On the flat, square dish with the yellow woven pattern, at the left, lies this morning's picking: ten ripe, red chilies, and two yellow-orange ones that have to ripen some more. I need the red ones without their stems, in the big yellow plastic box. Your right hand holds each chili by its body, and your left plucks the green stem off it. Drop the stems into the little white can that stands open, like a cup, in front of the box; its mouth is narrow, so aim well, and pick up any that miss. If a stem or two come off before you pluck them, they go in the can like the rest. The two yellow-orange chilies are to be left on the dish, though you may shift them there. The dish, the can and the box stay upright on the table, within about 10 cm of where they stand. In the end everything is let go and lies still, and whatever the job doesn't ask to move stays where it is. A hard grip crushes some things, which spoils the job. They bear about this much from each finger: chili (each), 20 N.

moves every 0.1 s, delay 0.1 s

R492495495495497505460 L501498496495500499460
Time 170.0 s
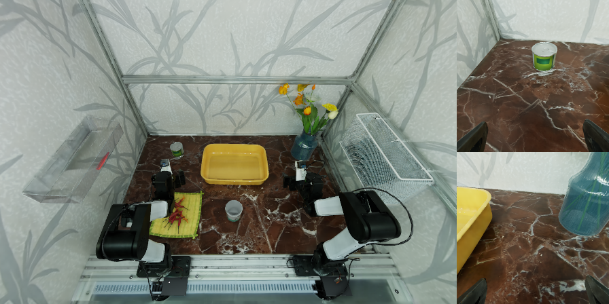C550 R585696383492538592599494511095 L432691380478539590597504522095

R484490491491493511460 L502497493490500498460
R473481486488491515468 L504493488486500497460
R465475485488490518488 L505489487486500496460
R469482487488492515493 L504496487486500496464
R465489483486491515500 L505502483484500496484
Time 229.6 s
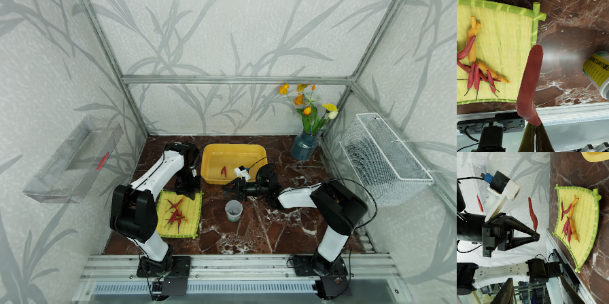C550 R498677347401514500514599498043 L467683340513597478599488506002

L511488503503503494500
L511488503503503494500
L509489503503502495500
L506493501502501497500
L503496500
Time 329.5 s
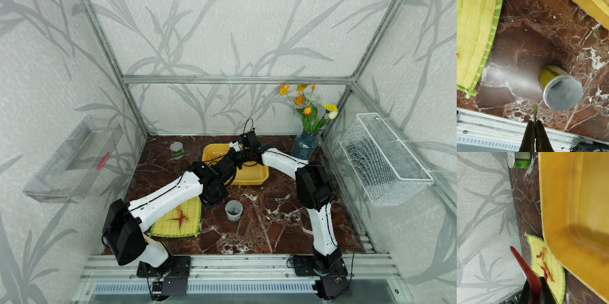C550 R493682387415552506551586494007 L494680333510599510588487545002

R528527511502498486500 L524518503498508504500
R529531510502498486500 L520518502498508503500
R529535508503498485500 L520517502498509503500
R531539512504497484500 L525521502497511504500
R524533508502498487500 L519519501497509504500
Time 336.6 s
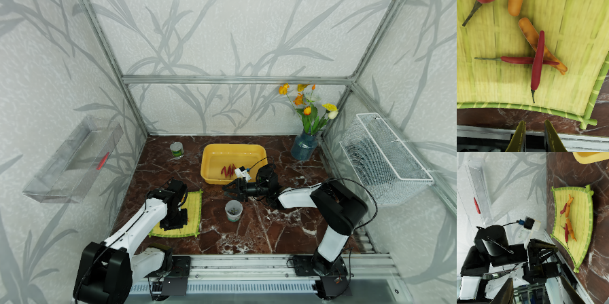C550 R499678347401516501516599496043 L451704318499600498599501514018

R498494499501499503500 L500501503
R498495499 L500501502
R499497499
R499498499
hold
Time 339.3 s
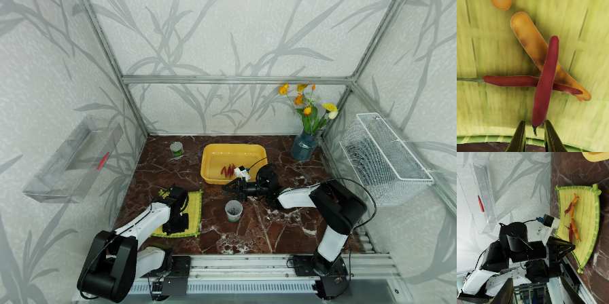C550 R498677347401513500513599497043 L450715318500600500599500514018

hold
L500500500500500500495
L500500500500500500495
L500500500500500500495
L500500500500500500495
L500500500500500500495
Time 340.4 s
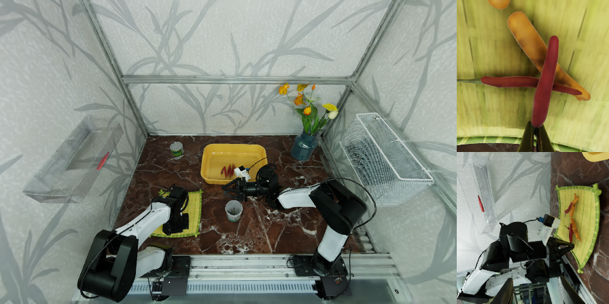C550 R498677347401513500513599497043 L451716318500600499599500514003

hold
L500494500500500500508
L500489500
L500474500
L501460502
L505449507499502498500
L509445507495504496500
L515448510491505495500
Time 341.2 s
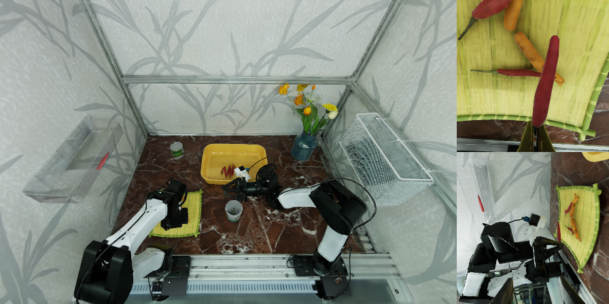C550 R498677347401513500513599497043 L451703322501600503599499513003

L521453512488506494500
L527460517488506493500
L531464521488506492500
L530473518490506493500
L525481513491505494500
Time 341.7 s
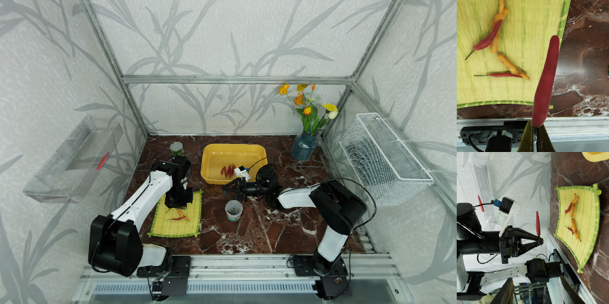C550 R498677347401513500513599497043 L460686333508599493599492508003

L519487506492504495500
L515490504494503496500
L513491503495503497500
L512492502496503497500
L511493502496503496500
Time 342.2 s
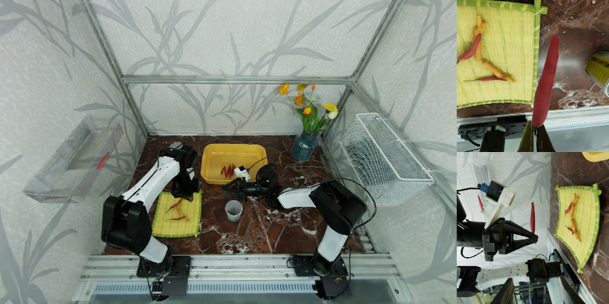C550 R498677347401513500513599497043 L466682339512598486599488505003

L510494502496503496500
L510495502496503496500
L510494503496503496500
L510495503496503497500
L508495501497502497500
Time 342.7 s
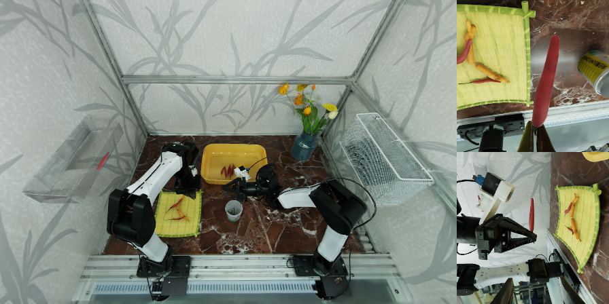C550 R498677347401513500513599497043 L468681341515597483599485503003

L506496498498502498500
L504496496
L504496497
L504496497
L504497497
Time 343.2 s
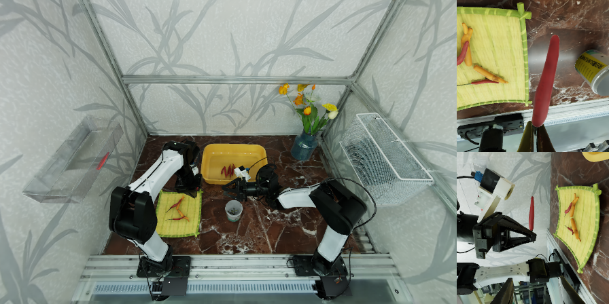C550 R498677347401513500513599497043 L469681341516597481599484502003

L504497498
L503498498
L501499499
hold
hold
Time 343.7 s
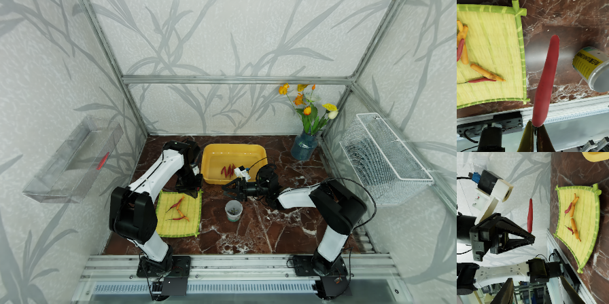C550 R498677347401513500513599497043 L470680341517597481599483501003

hold
R488500505499500500500
R475500511497500500500
R462501514496500500500
R456503514495502499500
R456505513494503499500
R470504510495503499500
R473505510494503499500
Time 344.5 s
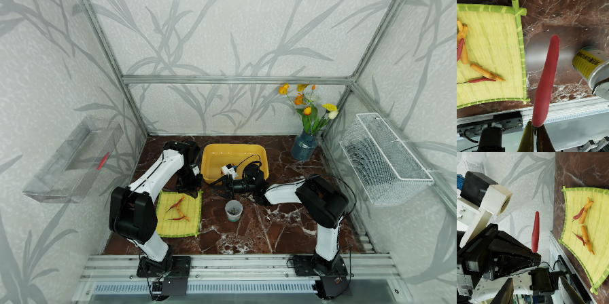C550 R483677349401513497513599496043 L470680341517597481599483501003

R476506509494503499500
R472505508495503499500
R475506506495502499500
R481505506496502499500
R484505507496502499500
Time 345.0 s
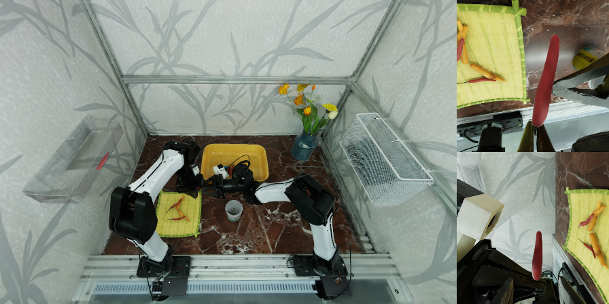C550 R474678350401513498513599493043 L470680341517597481599483501003

R487505506496502499500
R487505505496502499500
R488505503496502499500
R487504503496502499500
R487503503496501500500
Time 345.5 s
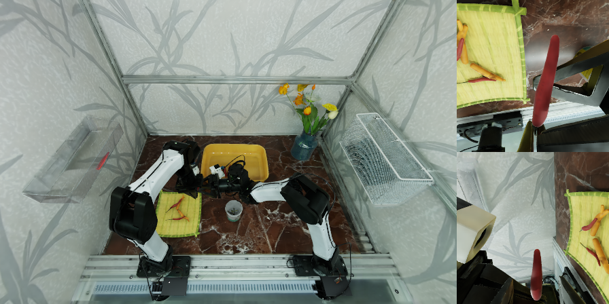C550 R470679352401514499514598490043 L470680341517597480599483501003

R488502502497500500500
R491501501
R494500500
R495500500
R495500500
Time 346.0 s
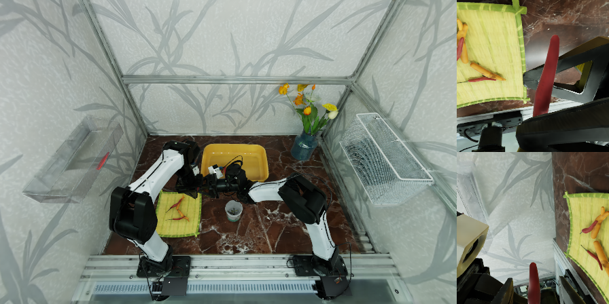C550 R468680352401515500515598488043 L470680341517597480599483501003

R495500500499500501464
R497499499499500501464
R499500500499500500482
hold
hold
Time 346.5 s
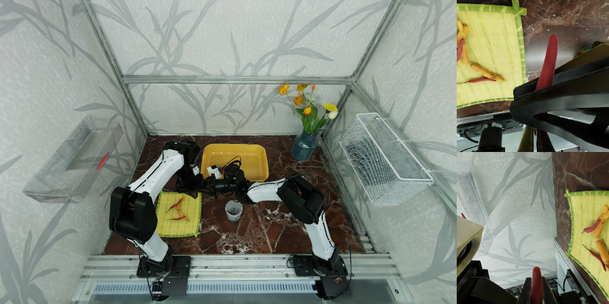C550 R466680352401515499515598487009 L470680341517597480599483501003

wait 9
L501500499498492502500
L501500497497484503500
L500500497493462508500
L500500497490444511500
R500498500 L500499498487430514500
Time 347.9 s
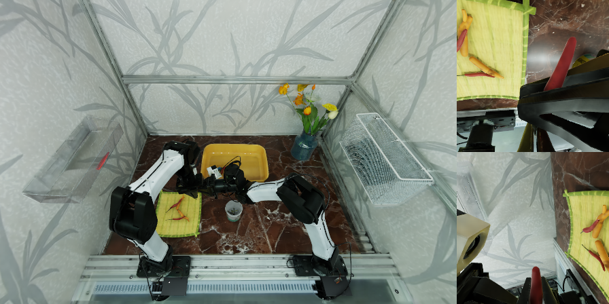C550 R466680352401515499515598486009 L470680341517597480597487520003

R500497500 L499498498486423516500
R500497500 L499499491489442513500
R500497500 L499500484493462509500
R500498498 L498498481498483505500
R500499498 L498493481501495502500
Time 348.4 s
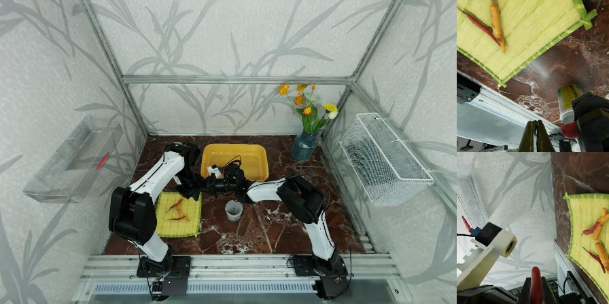C550 R466680353401515501515598486009 L471682338518596478565505576003

R500499498 L498491484502501501500
R500499498 L497486486503509499500
L495481485503516498500
L495483487502514499500
L495485489501509500500
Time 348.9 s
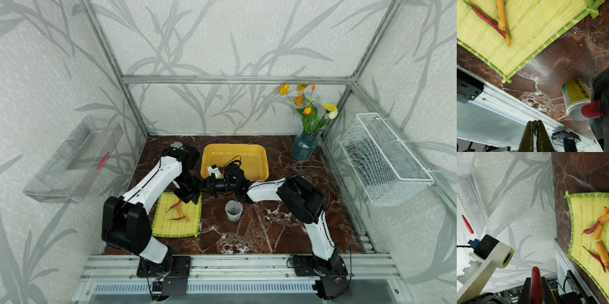C550 R466680353401515500515598486009 L471679333519596480569502573003

L496488493501505500500
L497490495501503500500
L497490496
L497490496
L498491497
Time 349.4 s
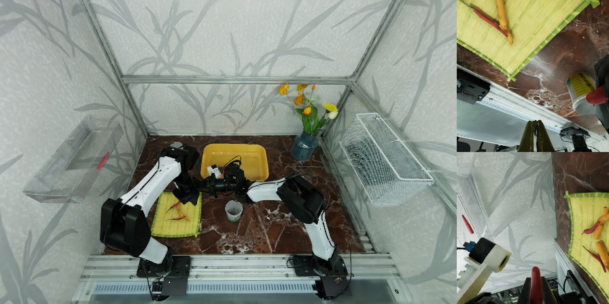C550 R466680353401515500515598486009 L470678332518596480573501568003

L498495498
L498498499
L499501500
hold
hold
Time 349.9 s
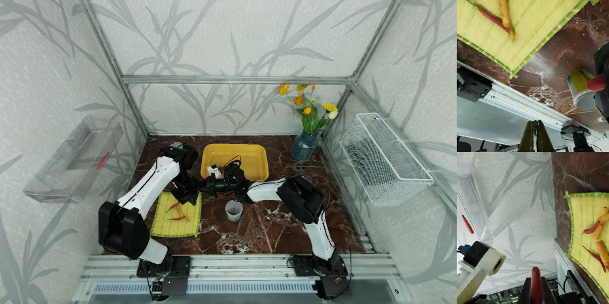C550 R466680352401515500515598486009 L470676331518596480573501568003

hold
R507500512502500494500
R513500526505501488500
R521500537506501485500 L507501502502503501500
R528495544507501485500 L514501503503507502500
R532498542506501485500 L520502505504510502500
R525503527503499488500 L516502507504507501500
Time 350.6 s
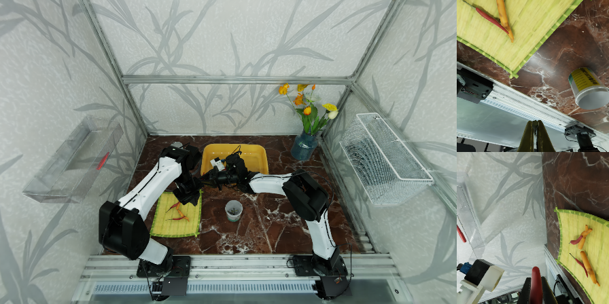C550 R471680363404526503526596492009 L472675330516597480577500564003

R526508521502498487500 L520506509504506502500
R530509522501498487500 L526508510505507502500
R534507527503498486500 L534509511505509502500
R529505523502499489500 L527508510504506501500
R531510523502499488500 L526510510505506501500
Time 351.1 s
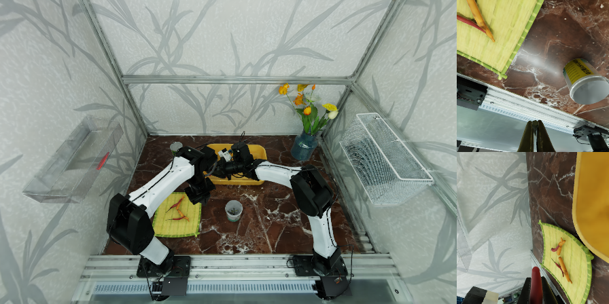C550 R481680374408539505539592497009 L481677332511598483585500552003

R533517520501499486500 L528512510506506501500
R536519522501498485500 L533515510506508502500
R529519518500499487500 L527513510505506501500
R533528519499500486500 L526514510505506501500
R536536519498500485500 L527515510506507501500
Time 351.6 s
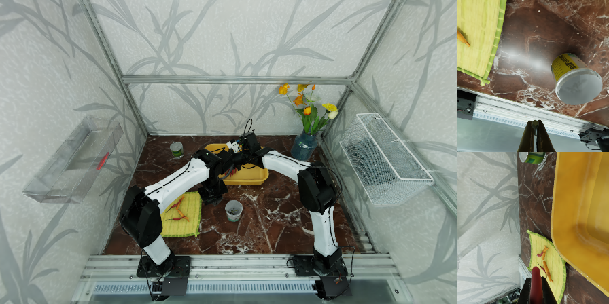C550 R492679384413548508549587504009 L491681333507599486591500542003

R539540521499500483500 L532518510507509501500
R532534517498500486500 L527516508505507501500
R533537516499500486500 L525516508506506501500
R533540515499500485500 L524517509506507501500
R536545517500500484500 L527519509507509501500
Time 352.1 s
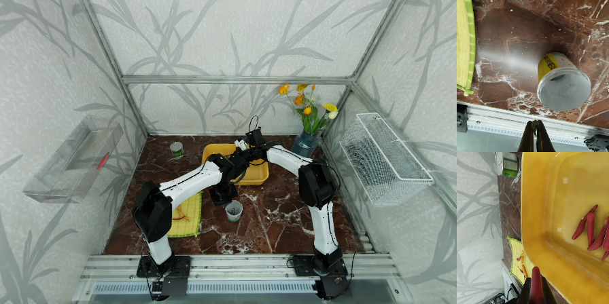C550 R503686391420559510560580506009 L500686334503599490595500531003

R529540512499500486500 L523516507505508500500
R527541510499501486500 L519514508506508500500
R522540507500501487500 L515511508506508500500
R520540507500501487500 L514511507506509501500
R518540505499501488500 L513511506505509501500
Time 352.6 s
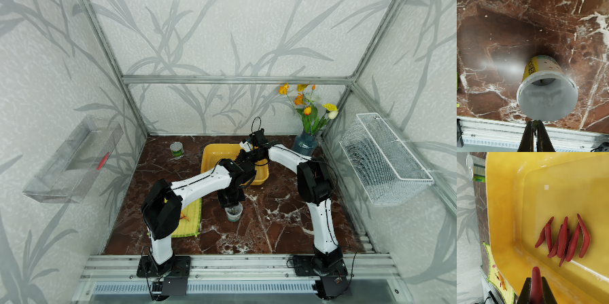C550 R511696395429569513570571510009 L507691334501600495598500521003

R517537504498501489500 L511509506504507501500
R514535502498501489500 L508507506503504500500
R512532500498501489500 L507505506503503499500
R511531499497502490500 L505505505
R510530498497502490500 L505505504
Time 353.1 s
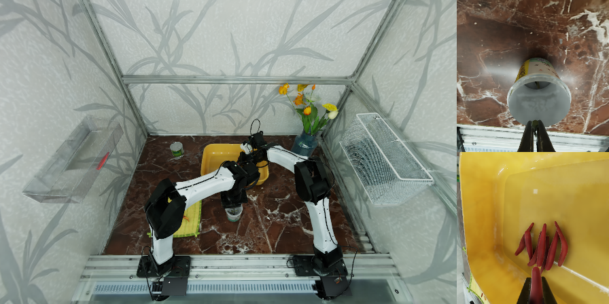C550 R514702397436575516577563512009 L509692335500600498599501515003

R509530497497501490500 L504505503
R508531495497501490500 L503505503
R507530494496500491500 L503505502
R507527494496501492517 L501504501500500501516
R507525494495501494517 L500504500499500501516
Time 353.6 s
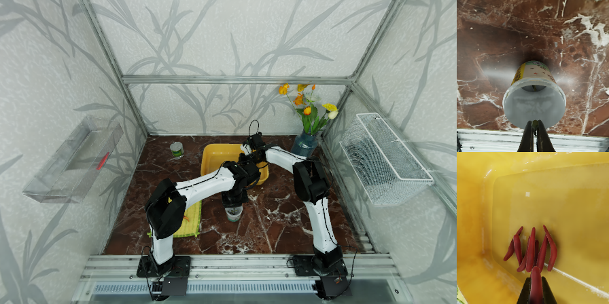C550 R515705398441578519581557513012 L510693336501600500599499514006

R507523494495501495511 L500502500499500501510
R506522494494500495500
R506522493494500496500
R506522493494500496500
R505518494495500496500
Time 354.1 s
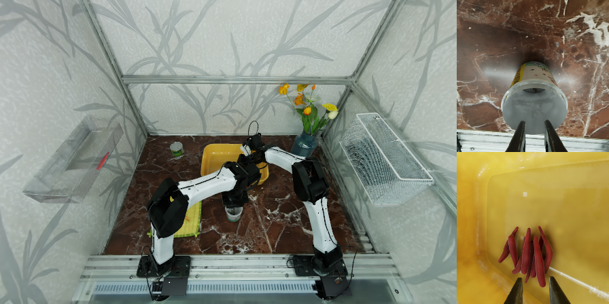C550 R515707398443580519582556513025 L510694336500600499599501514018

R504511495496500497500
R502504498
hold
R499497502 L498500499
R499496503 L498500499
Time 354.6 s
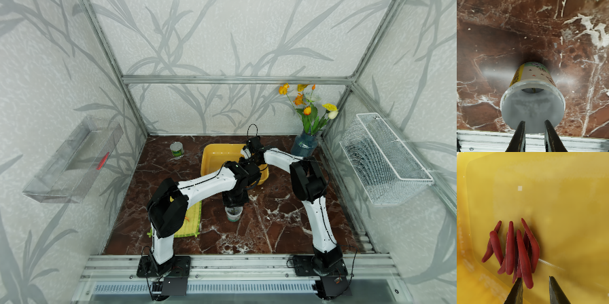C550 R517712396446583515584553510025 L511693336500600500599500514018

R499497503
R499498502
hold
hold
R501486498499500508518 L486499500500507500500
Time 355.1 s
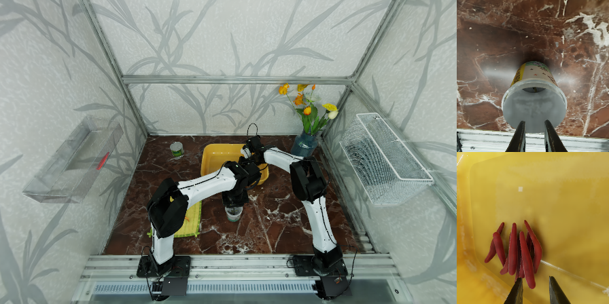C550 R517711396446582515584553510025 L510693336500600499599501514018

R501472496497499514518 L472499501500514500500
R499460488496499518510 L459499501500518500500
R498448482496499520500 L454495504501518498500
R494438477498499520500 L456493505503519496500
R492445483500499517500 L471495504503515496500
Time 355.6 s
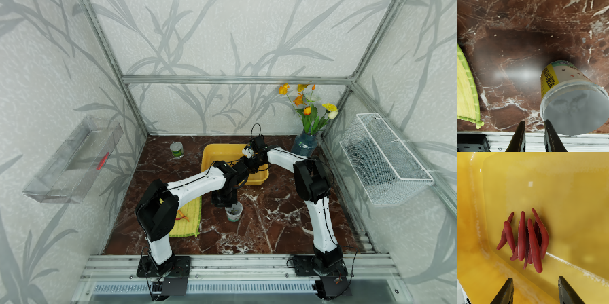C550 R517706393436576510577564507043 L497694336497600497600503500018

R489451478500499517500 L471497503502515497500
R487459471498499517500 L469499504502516497500
R486460462496498518500 L459501503502517498500
R485462471498498515500 L469499503502514497500
R482460471500498516500 L471499503503515497500
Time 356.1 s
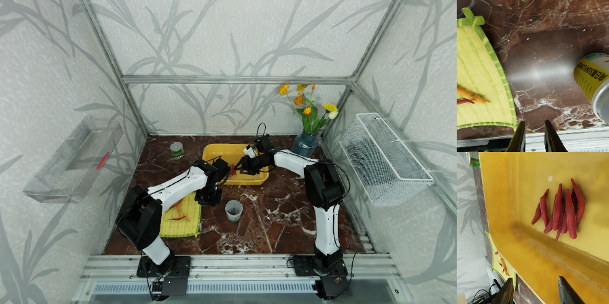C550 R514694384425565508566575505043 L482693337498600497599502484018

R481462468500498517500 L469501504502517498500
R481465458498498518500 L460503503502518498500
R484467469499498516500 L470502503502514498500
R483466469500499517500 L470503502503516498500
R483467468500499518500 L469504503503517498500
